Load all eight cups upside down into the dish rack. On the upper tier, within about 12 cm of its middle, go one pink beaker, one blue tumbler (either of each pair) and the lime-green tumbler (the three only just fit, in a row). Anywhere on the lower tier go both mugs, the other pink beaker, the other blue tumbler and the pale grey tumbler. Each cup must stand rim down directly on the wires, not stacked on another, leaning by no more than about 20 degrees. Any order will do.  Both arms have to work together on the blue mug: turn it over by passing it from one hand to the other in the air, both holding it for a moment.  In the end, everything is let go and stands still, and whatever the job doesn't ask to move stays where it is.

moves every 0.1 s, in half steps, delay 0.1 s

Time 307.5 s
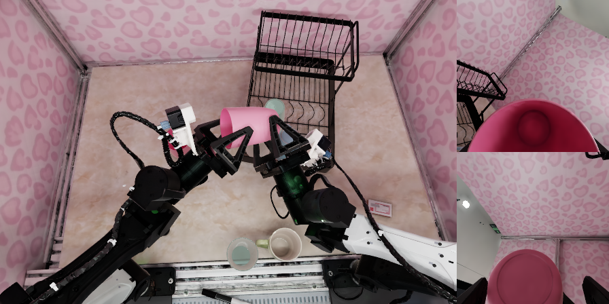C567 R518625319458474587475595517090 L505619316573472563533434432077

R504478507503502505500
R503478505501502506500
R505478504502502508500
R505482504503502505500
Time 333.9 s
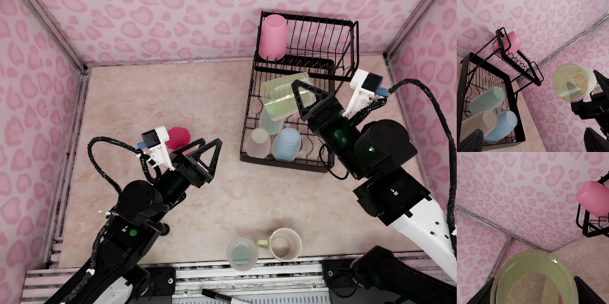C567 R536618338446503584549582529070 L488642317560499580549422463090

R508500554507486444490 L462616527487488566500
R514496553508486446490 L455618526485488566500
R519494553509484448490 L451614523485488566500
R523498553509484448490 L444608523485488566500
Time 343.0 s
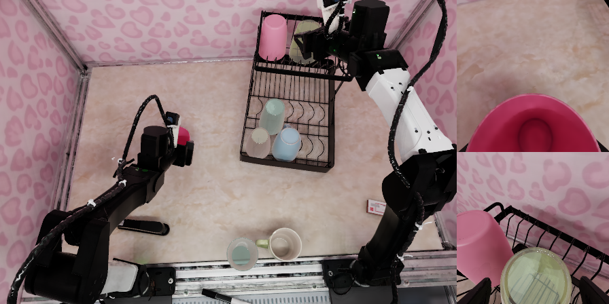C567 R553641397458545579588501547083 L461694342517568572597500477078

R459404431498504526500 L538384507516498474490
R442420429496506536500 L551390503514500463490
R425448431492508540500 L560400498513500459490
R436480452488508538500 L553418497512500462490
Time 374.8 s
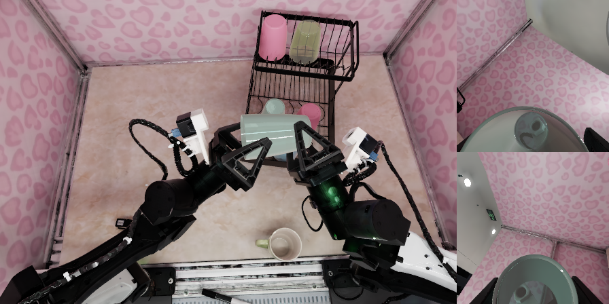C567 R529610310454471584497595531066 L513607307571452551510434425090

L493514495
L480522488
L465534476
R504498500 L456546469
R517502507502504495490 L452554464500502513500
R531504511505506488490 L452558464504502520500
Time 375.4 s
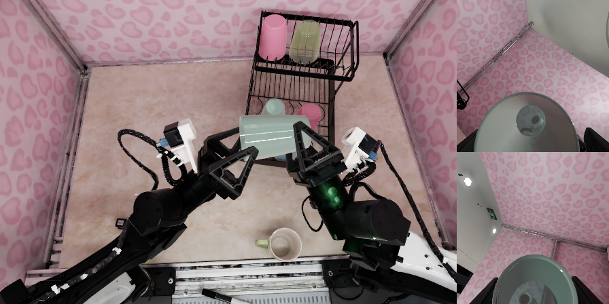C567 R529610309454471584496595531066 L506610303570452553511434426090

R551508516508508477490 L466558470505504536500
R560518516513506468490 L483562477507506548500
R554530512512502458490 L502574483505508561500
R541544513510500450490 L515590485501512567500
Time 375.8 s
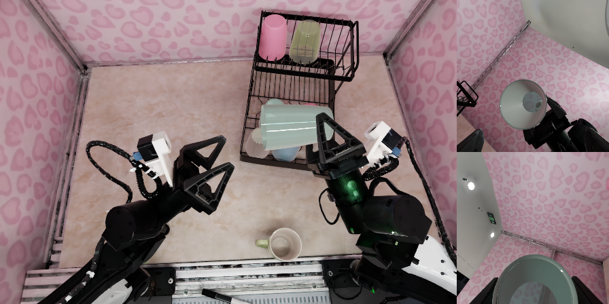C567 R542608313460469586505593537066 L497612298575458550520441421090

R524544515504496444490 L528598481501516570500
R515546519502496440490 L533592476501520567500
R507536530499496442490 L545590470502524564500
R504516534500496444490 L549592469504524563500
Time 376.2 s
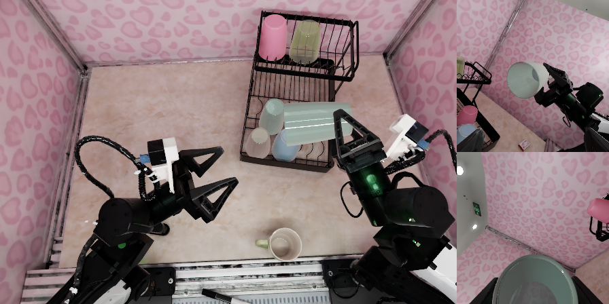C567 R550613318457478588530588536066 L500621294587480544530450419090

R504492538502494447490 L557594466507526560500
R504488543502494447490 L562596463508528559500
R504496550500494448490 L560598464510530558500
R505502549498496449490 L556594464512528557500
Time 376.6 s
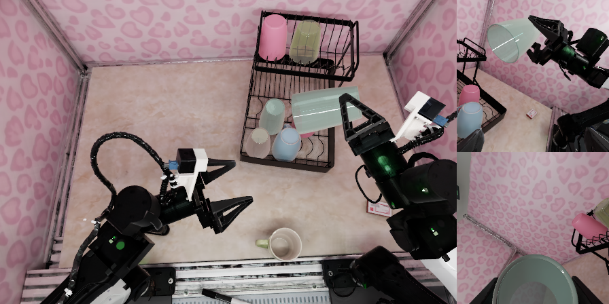C567 R554609326456488589550579536066 L509631289594503533531462413090

R510502549498496449490 L548592466514528556500
R517498545500494448490 L541588462514530553500
R523492544503494449490 L537586467514528553500
R525494543503494451490 L532588467513528554500
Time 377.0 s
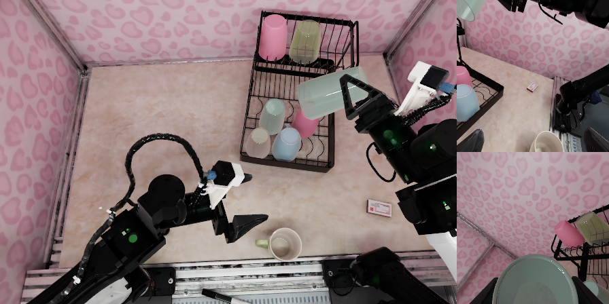C567 R559608336456500590568566533066 L516642284595525520526474407090

R524500546501492450490 L530588466512530553500
R527502547499492451490 L525588466512530553500
R531502549500492453490 L522588468512530553500
R532504549500492453490 L521588466514530552500
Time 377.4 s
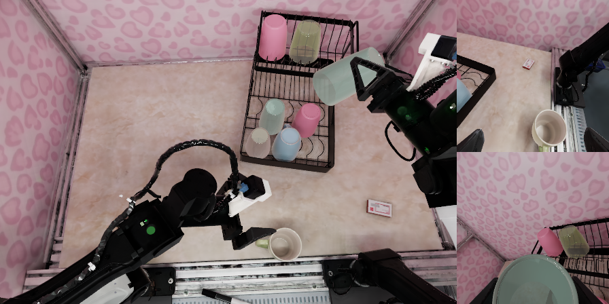C567 R566606344458511590581549532066 L522652279589546508517484403090

R532508549500492453490 L516586467514532552500
R533510550500490453490 L514588466514532552500
R536514551501490454490 L510586468512532553500
R539518552499490455490 L507586467512532553500
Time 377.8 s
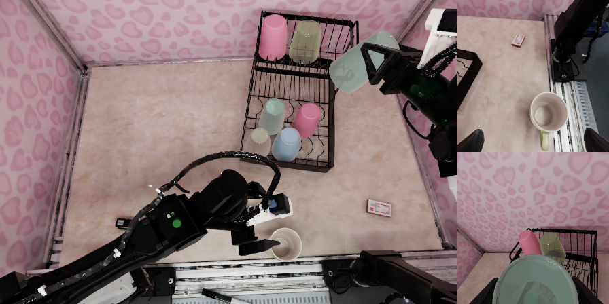C567 R572606352460519590588534532066 L526660275579562500506492400090

R536524551498488458490 L504582469511532551500
R530526548497488461490 L499576471511530546500
R521524536498488467490 L494566476508524541500
R513526529498490474490 L490556481506520533500
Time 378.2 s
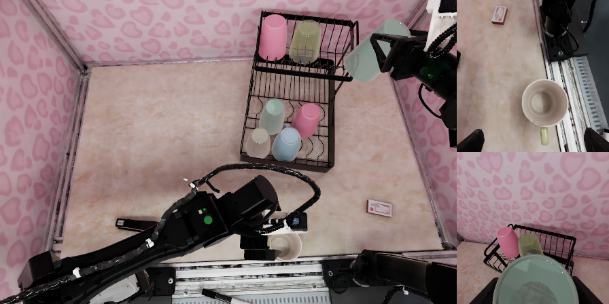C567 R580609362463529588593515534066 L529670271562578494491499400090

R510522524500490478490 L491546482504518529500
R507518521500492482490 L490540485502516526500
R507516521500492487490 L492538484500514522500
R505514518499494489490 L492536484500512521500
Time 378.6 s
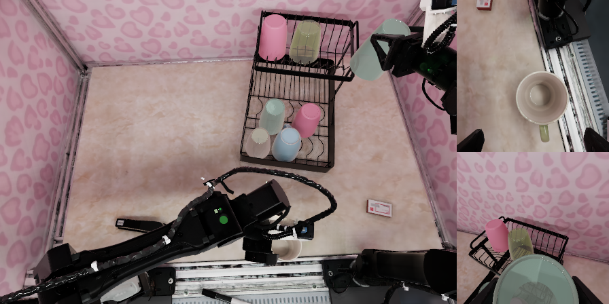C567 R582611365463533587593507536066 L530673270554584493485501401090

R507514517500494491490 L490536485499510519500
R507512517500494491490 L493534486499510519500
R505512518500494491490 L494532485499510519500
R501510515501494493490 L494530485498510517500
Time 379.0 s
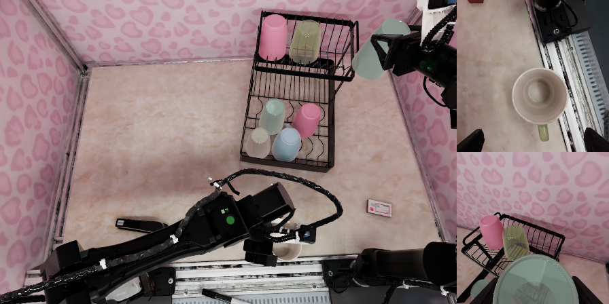C567 R583613367464535586593503537066 L530675269550586492482501402090

R498508510500494496490 L493526486498508514500
R498504505 L490524489498506513500
R498502505 L490522489497506511500
R498502505 L490522489497506511500
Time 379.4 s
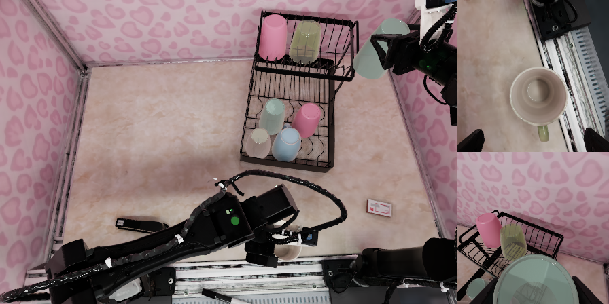C567 R584614367464536586592502538066 L530676269548587492481502402090

R497504506 L492522489496504509500
R497504506 L493518490496504509500
R497502504 L496512493497502506500
L497506495
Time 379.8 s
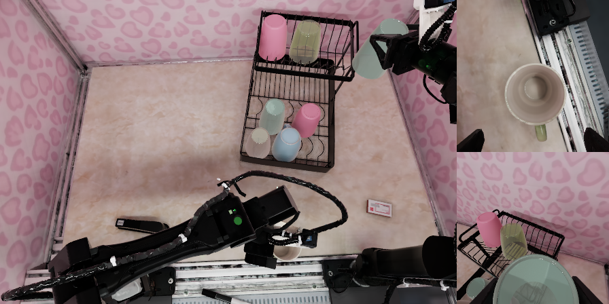C567 R583615368463537585592502539066 L529679268544589490479500402090

R500494500
R500496500
R502496499
hold
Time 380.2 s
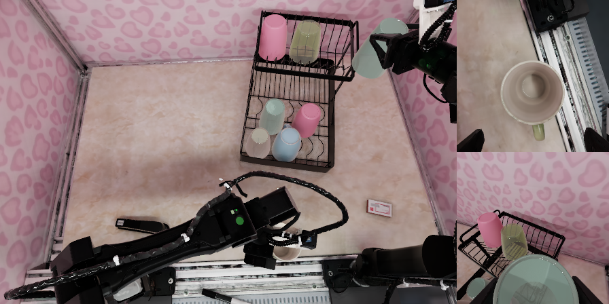C567 R583614368462536585592502540066 L529679267544589490479499402090

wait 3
R491500518 L503502501
R485500535 L503504501
R476500558 L504510500
R471504569 L507514501
R464504578 L511522499
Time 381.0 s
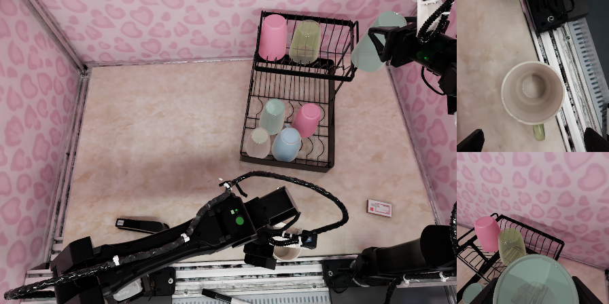C567 R581614375461536585591501541066 L529679267544589490479499402090

R464504582 L512532498500498500500
R474502563498506501490 L510530497
R475516560496508502490 L510542497498496501500
R474526563494508501490 L511552499499494503500
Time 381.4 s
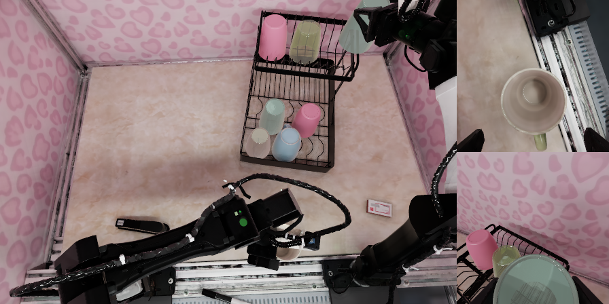C567 R576613387461534586591499542066 L531681267545588490478500402090

R474526559495506503490 L511554499499492503500
R477548551494506501490 L515560499499494503500
R482570539492506502490 L521562500501494502500
R488574529495506503490 L522562502501494502500
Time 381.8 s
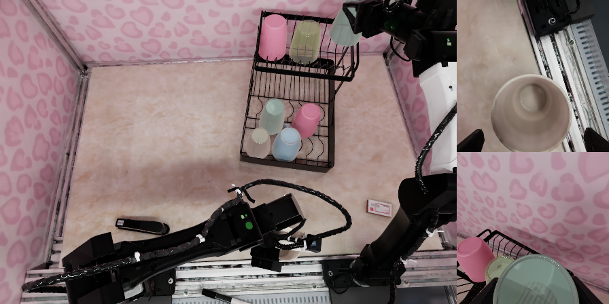C567 R573618395461535585591499542066 L534687266545589489478499402090

R492582524496506502490 L519560501501494502500
R495560516 L511544503501494502500
R498536510504504503490 L506536503500494500500
R498514505508504503490 L505532504
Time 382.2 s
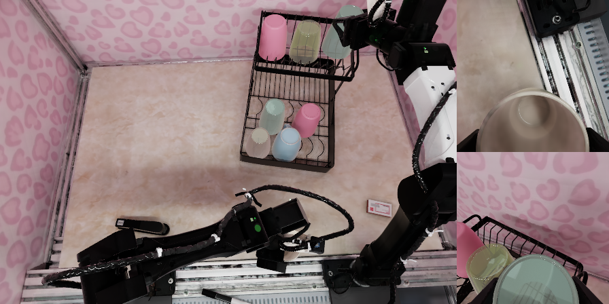C567 R573631397462540584591501541066 L537693266545589489479499402090

R499508503508504503490 L501532502
R501508497505504502490 L498534501
R502496495508504503490 L497534499500496504500
R503494492508504503490 L496532500500496504500
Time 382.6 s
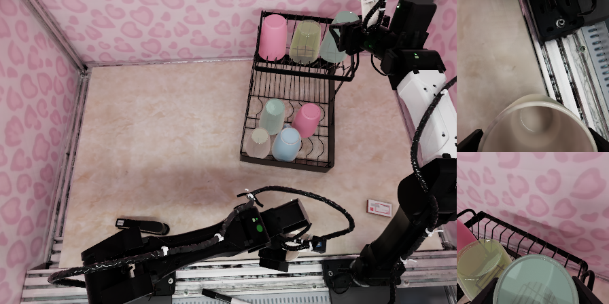C567 R573637399462539584591501541066 L539694266546588490479499402090

R502492490506504503490 L495530498500496504500
R502488490508504503490 L493530499500496504500
R501490493506502503490 L493530499500496504500
R501496493505502502490 L492532502501496506500
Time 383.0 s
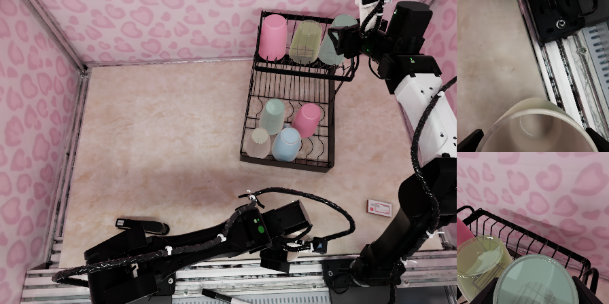C567 R572639398462538584591501541066 L540695266547588490479500402090

R501502493 L492532502501496506500
R501500493 L492528502501496506500
R502500495 L492524502500496504500
R500500496 L489522501500496504500
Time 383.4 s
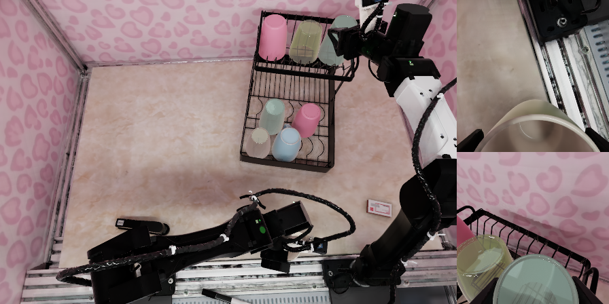C567 R572639398462537585591500541066 L540697265546588490479500402090

R500500496 L490522503500496504500
R500500496 L489522501500494504500
R500500496 L489520501500496504500
R500500496 L494514501
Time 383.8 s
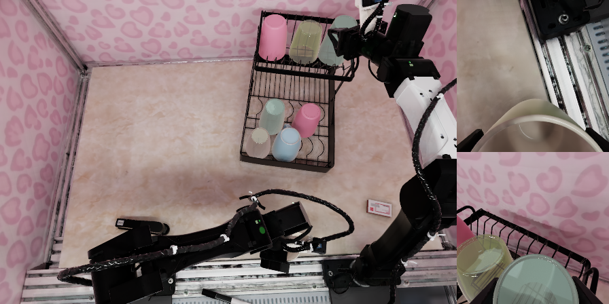C567 R572639398462536585591500541066 L539699265545589490480499402090

L498506501
hold
hold
hold
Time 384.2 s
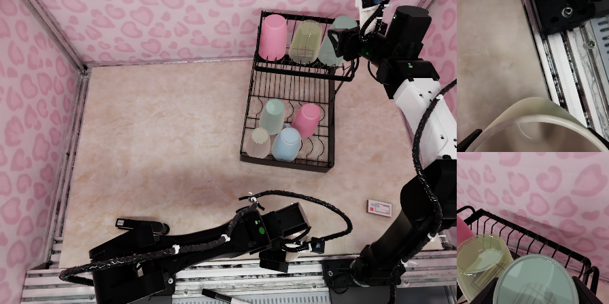C567 R572639397462536585591501540066 L539699266544589491481499402090

hold
R502496499
R501496497
R501496497500500500514 L500498500500500500460
R499496498500500500514 L500498500500500500460
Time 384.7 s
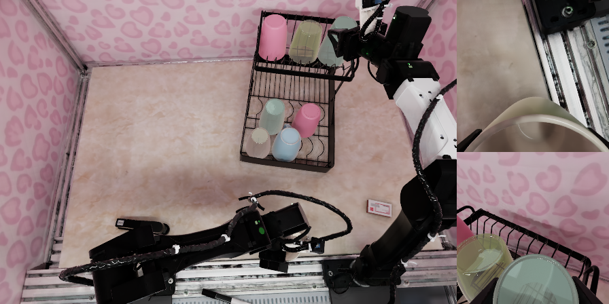C567 R573639397462536585592501540066 L539700266544589491481499402081

R501496497500500500513 L500498500500500500460
L500498500500500500460
L500498500500500500460
hold
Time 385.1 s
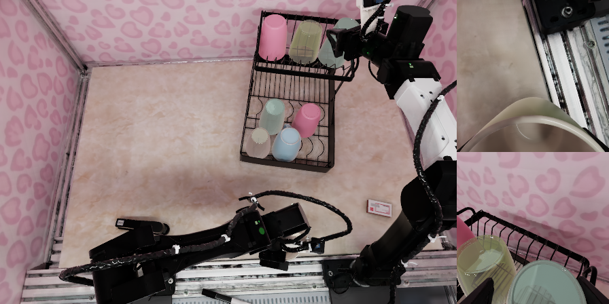C567 R573638397462536586592501540078 L539700266544589491481499402081

R503490492 L500484500
R508474485 L500468500
R510454472 L500446500
R512434462499500503500 L501424502501500497490
R499430446495498512500 L507402514506500481490
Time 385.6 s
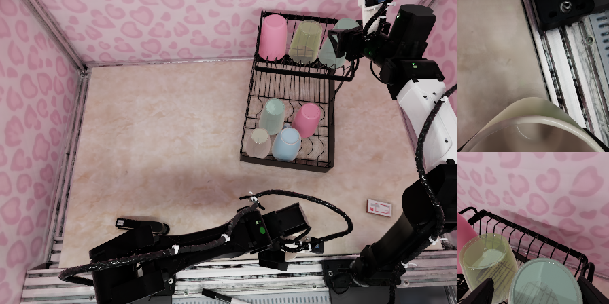C567 R573635394463537585592501539078 L536699265540591490481497402081

R484436431489494522500 L514382527513500464490
R476460438484492522500 L518382529514500459490
R466482434478490527500 L516386535518502452490
R457500430471488531500 L515396537519502450490
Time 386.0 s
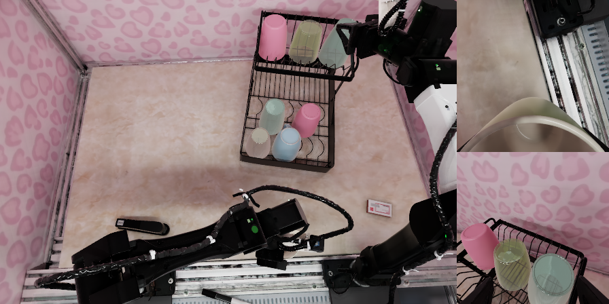C567 R573624386460535585591508540078 L536689267547588493482502402081

R459510438473490530500 L515412533519504454490
R452512430471488531500 L518402534520504449490
R445510425469488532500 L525390534524506442490
R450512431470488529500 L526390532522506443490
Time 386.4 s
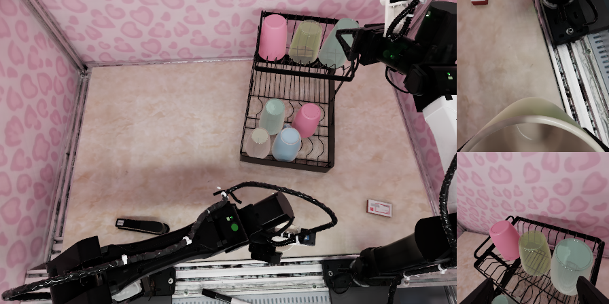C567 R568622375452537580588527540078 L533683272559580500485511402081

R450508427471488531500 L525382534526506441490
R451510424469488532500 L527376533527508439490
R453514428468488530500 L524380533526508441490
R448510423468486530500 L521374532527508440490
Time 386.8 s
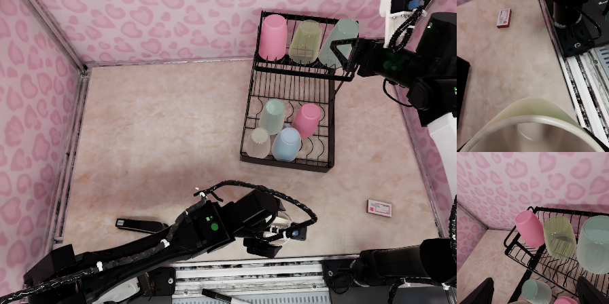C567 R562620363444538574581543539078 L532676276571570505488519403081

R449510421468486530500 L519368533530508437490
R452512421467486528500 L518370529531508439490
R451510420467488528500 L512362527533508438490
R453508419467488531500 L512356527535508437490
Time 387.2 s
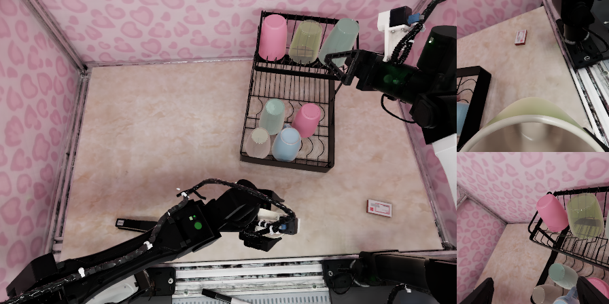C567 R557618353437537568574556537078 L531671279580559509492526404081

R455512422467488528500 L510356524535508437490
R456510421467486528500 L505352522536506436490
R455510419466486529500 L500350521538506435490
R458512425467486527500 L496350518537506438490
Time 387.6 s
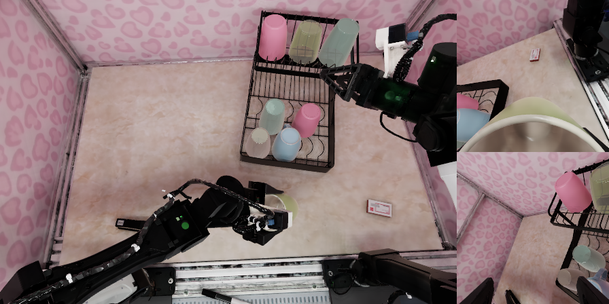C567 R550616339429535561562571532078 L530662283590542514498535406081

R459510422465486528500 L491344518542506437490
R460506419465486528500 L487338514543506435490
R463508425464486526500 L482344509542506437490
R463506420464484526500 L476340506542504437490
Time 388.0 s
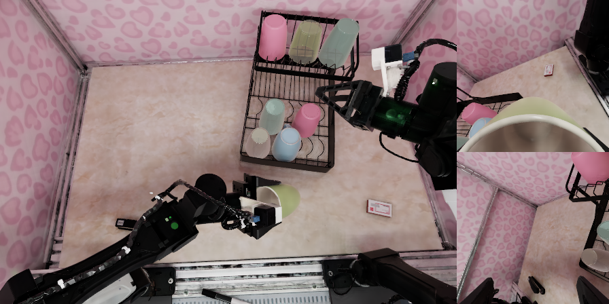C567 R545615326422532553551582525078 L527654287595525517505543410081

R464506419462484527500 L470336502543504437490
R472512442467486519500 L476352497539504446490
R476512454473488517500 L476360492537504451490
R475510448469486519500 L467356488539502450490
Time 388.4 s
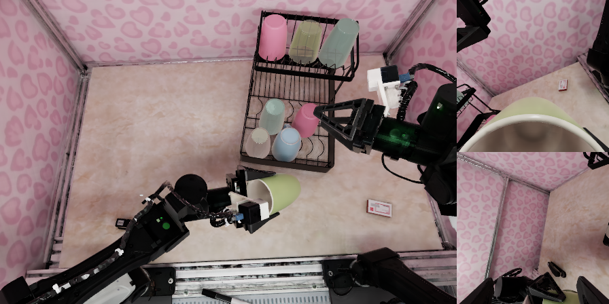C567 R542613315416528546540590518078 L525645288598509519513549414081

R470510430464482521500 L452348487544500445490
R476502442474484518500 L457362487539500450490
R481500456478486514500 L462368484538500455490
R481504456474484516500 L458368477538500455490
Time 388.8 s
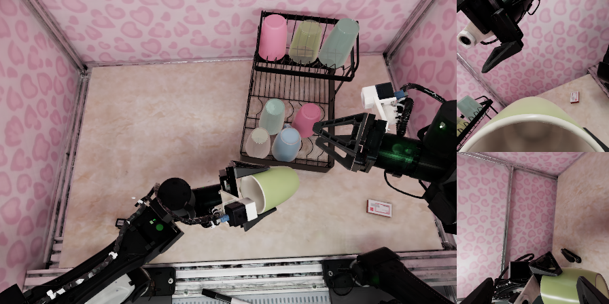C567 R540612306411525539530595510078 L521636289598495520520553418081

R477506449471482518500 L449368477538498453490
R478504441469480519500 L444366475538496453490
R482496457479484516500 L454378477537496458490
R484496465482484514500 L459384474534496462490
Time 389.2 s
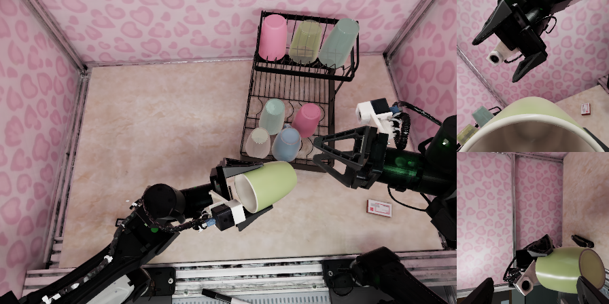C567 R538612297407521530522598500078 L517629288596483520527556422081

R486500473483486511500 L462394475532496465490
R487502475482486509500 L463402477530496466490
R488500477486486507500 L464406478529494469490
R489500479488486507500 L463410481527494470490
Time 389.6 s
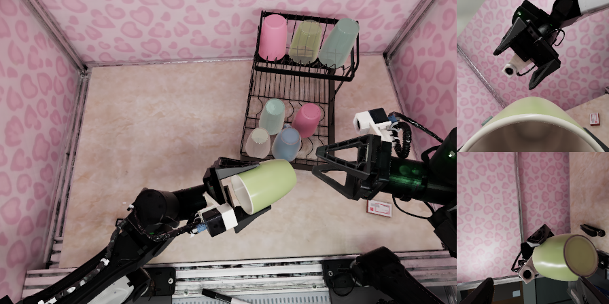C567 R537611293405518526517598494078 L516624286595476519530558424081

R488504481489486506500 L464412483525494471490
R489504483489488506500 L464414483525492471490
R489504483489488506500 L464416483525492471490
R489504488491490505500 L464418483525492474490
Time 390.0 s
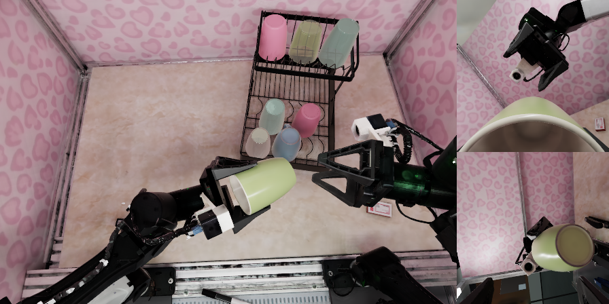C567 R537610290404516522514599491078 L515622286594473519532559426081

R490504494493490504500 L467422484523492474490
R490506498496492500500 L468426485521494475490
R490506503496492500500 L468428487521494475490
R492506502497494499500 L471430488520494478490
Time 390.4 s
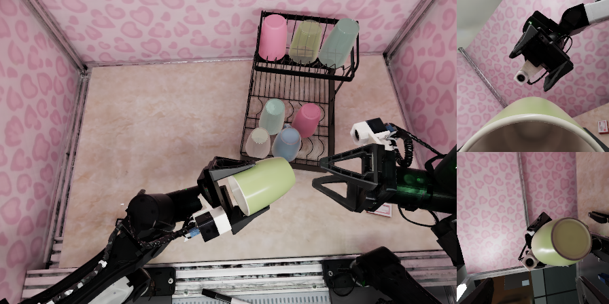C567 R537610288403514520512599490078 L514620285594470518533559427081

R492506502498494501500 L471432488520494478490
R492506502 L474438489519494481490
R493506504 L478448489516496483490
R495506503 L487462493511496487490
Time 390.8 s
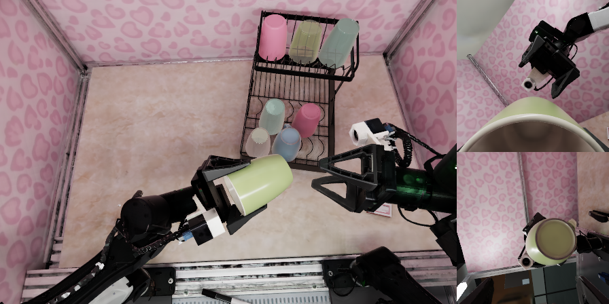C567 R536610287403514519512599490078 L511615284591463518538562431081

R496504505 L494476497505498493490
R497504504 L498488501
R499502503 L501492502
L502494499
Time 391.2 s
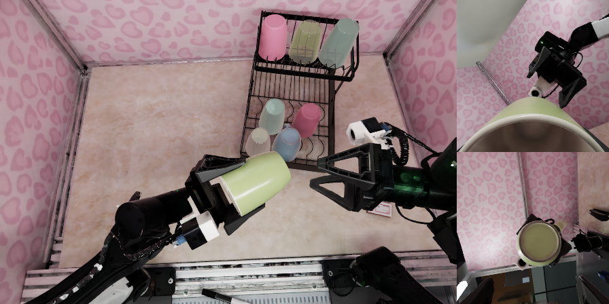C567 R536610288403514518512599489078 L510612284590460518541562433081

L502496499
hold
L501504502
L501504502
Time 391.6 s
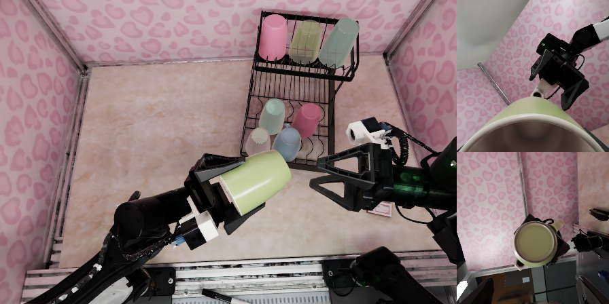C567 R536610288403514517512599489078 L510611284589459518542562434081

L503504501
L503504501
L503504501
hold
hold
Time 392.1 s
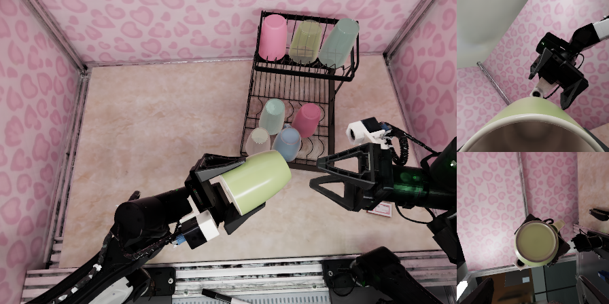C567 R536610288403514517512599489078 L510612284590460518541562433081

hold
hold
R484504499501502497512
R467508502501506497512
R458508506501508497507
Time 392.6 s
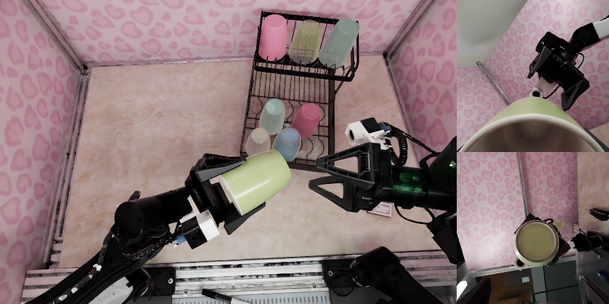C567 R534611286402514515513599490090 L510612284590460518541562433081

R460508519499516498500
R466502529500518500500
R467502531500518500500
R471500531501516502500
